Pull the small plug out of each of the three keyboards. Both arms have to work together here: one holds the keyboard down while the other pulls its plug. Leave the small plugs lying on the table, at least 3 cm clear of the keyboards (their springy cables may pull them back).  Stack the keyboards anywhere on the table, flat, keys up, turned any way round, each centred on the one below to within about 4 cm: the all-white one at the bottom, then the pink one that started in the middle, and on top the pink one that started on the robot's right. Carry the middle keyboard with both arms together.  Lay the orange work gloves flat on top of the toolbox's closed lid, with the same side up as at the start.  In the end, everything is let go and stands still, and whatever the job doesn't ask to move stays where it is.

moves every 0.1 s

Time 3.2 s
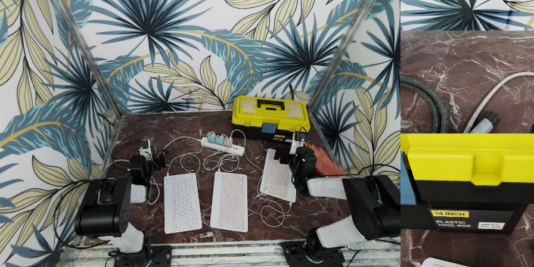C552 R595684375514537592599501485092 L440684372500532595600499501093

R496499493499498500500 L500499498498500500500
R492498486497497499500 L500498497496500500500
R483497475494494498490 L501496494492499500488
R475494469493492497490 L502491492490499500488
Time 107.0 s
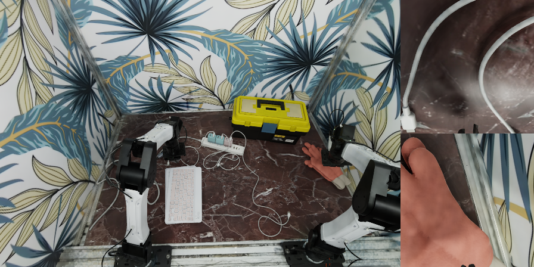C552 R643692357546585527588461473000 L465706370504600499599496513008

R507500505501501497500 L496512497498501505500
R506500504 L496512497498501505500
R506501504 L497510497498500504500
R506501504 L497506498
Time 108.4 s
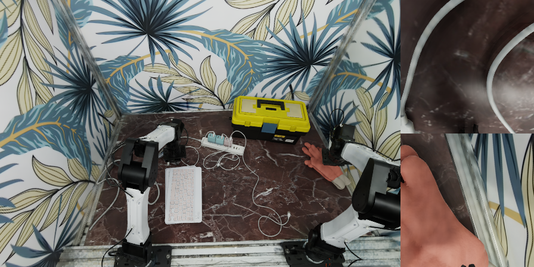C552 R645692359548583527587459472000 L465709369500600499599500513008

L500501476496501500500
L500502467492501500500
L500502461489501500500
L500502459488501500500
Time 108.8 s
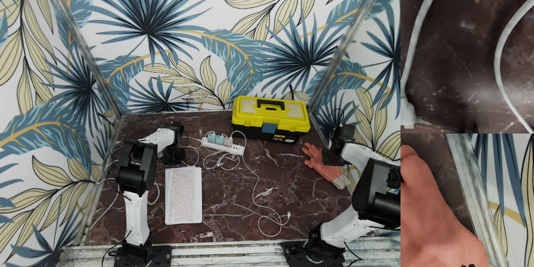C552 R645692359548583527587459472000 L464709365499600498599501513008

L501502457488500500500
L501502457488500500500
L502502459489500500500
L502502462490500499500
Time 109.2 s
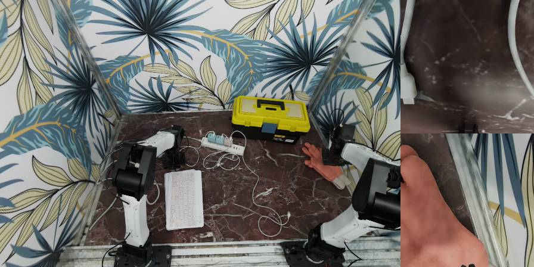C552 R645692359548583527587459472000 L464709360498600497599503513008

L502502464490500499500
L502502468490500498500
L502502471490501498500
L503501475491501498500
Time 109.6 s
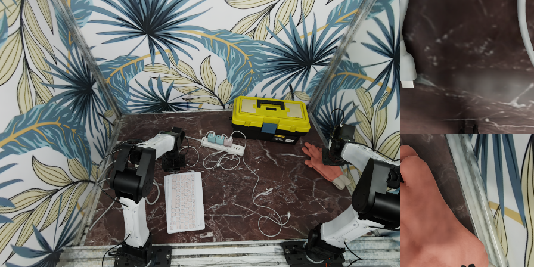C552 R645692359548583527587459472000 L464709357497600497599503513008

L503501476492501498500
L504498488496500498500
L505495500501500497500
L505490505
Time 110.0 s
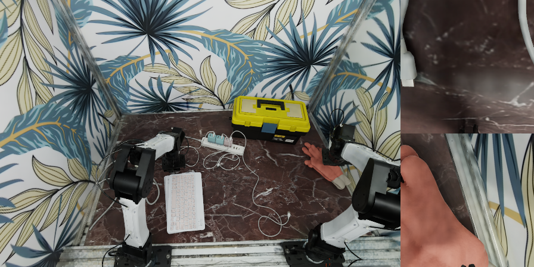C552 R645692359548583527587459472000 L464709356497600497599503513008

L505484509
L505470511501501497500
L505460511501501497500
L504452504499501497500
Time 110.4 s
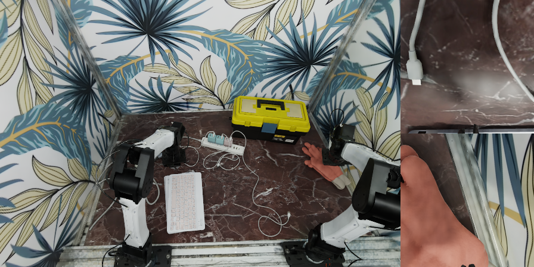C552 R645692359548583527587459472000 L465702360498600499599502513008

L503446498498501498500
L502457495498501498500
L502469493498501497500
L501481492499501497500
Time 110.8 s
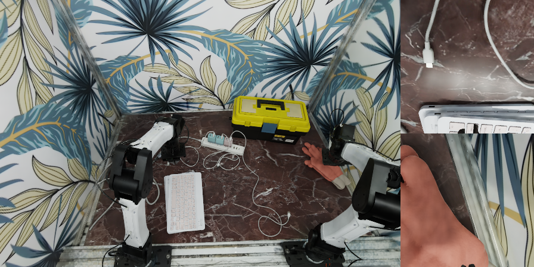C552 R645692359548583527587459472000 L465694361497600497599503513008

L502484494500501497500
L503484498501501496500
L504484499502501496500
L503485500502501497500
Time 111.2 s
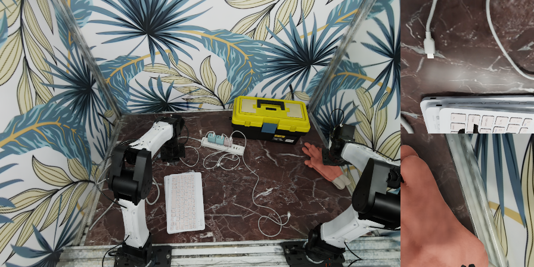C552 R645692359548583527587459472000 L465692359498600495599503513008

L503489502503501497500
L501494502
hold
L499502501
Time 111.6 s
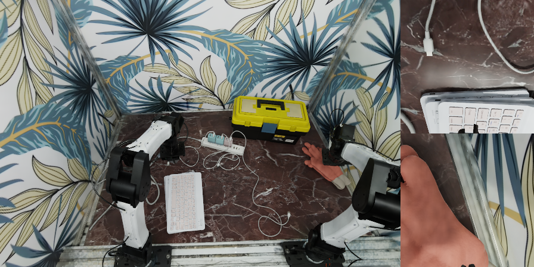C552 R645692358548583527587459472000 L466689359500600498599501512008

L499503501
L499503501
L499502501
L500502501
L500502501
L500502501
L500502500
L500502500
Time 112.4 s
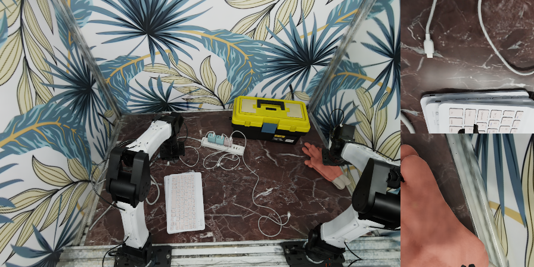C552 R645692358548583527587459472000 L466689360500600498599500512008

L500502499
L500502499
R503510500 L500502499
R506520500 L500502499
R506527500 L500502499
R503531500 L500502499
R501526502 L500502499
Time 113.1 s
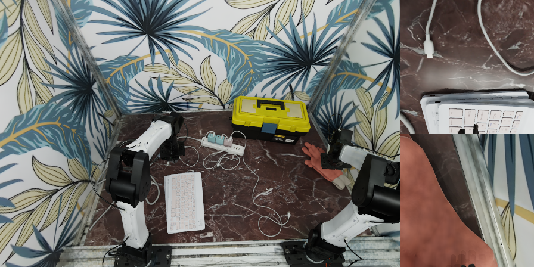C552 R646699357548584525587459472000 L466689360500600499599500512008

R501521505 L500502499
R500517504
R498521500 L500502499
R490521493
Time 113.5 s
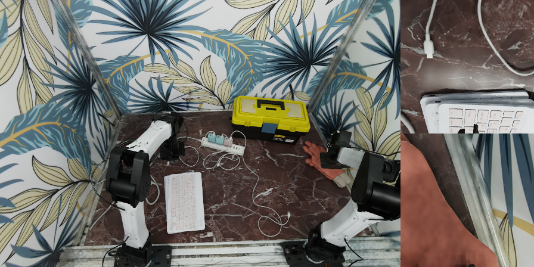C552 R648700360551581529585457470000 L466689360500600498599500512008

R483522488497500503500
R469522479495500504500
R456522471494500505500
R456521471493499506500
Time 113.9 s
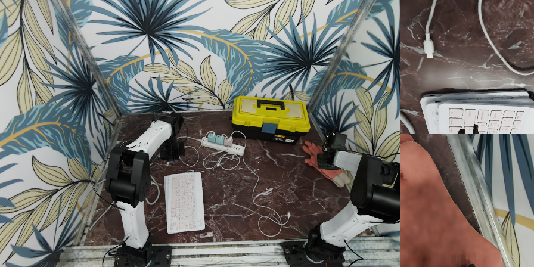C552 R644700359554578532584456468000 L466690360500600498599500512008

R454521468492499506500
R454521464492500506500
R453520463492500506500
R451520460491501507500
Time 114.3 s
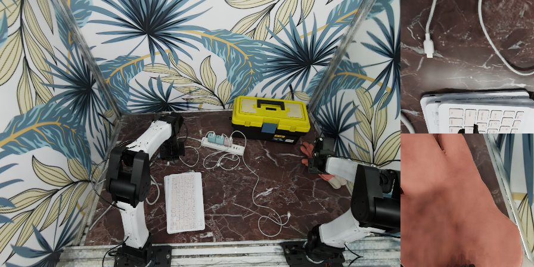C552 R632701354553578533585456469000 L466690360500600498599500512008

R452519460491502506500
R463517465492502505500
R475507474497503502500
R484498483501505500500
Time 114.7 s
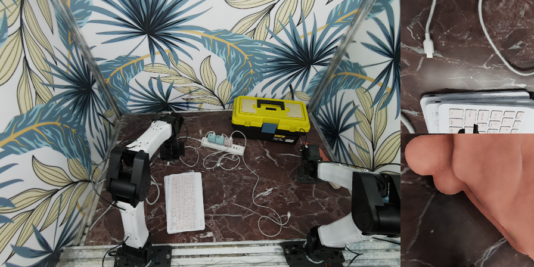C552 R620706346547584527588459475000 L466690360500600498599500512008

R491490488502504499500
R494485491501503498500
R500476493501503498500
R501468495501502498500
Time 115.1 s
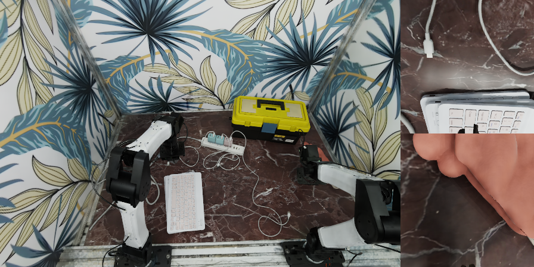C552 R618703343546585526588460473000 L466690360500600498599500512008

R502467495504496501514
R504472492507490505509
R505482484507484509525
R504493480506480511518
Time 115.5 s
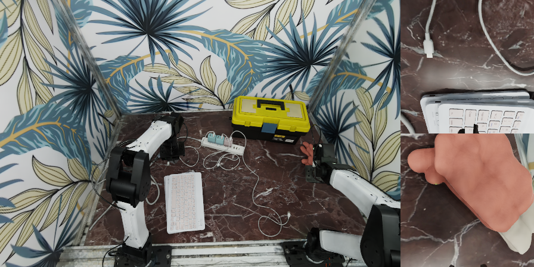C552 R621693341541584536591467475022 L466690360500600498599500512008

R500499482506476512532
R497500486508473512522
R495499489510472512532
R494498491512471512522
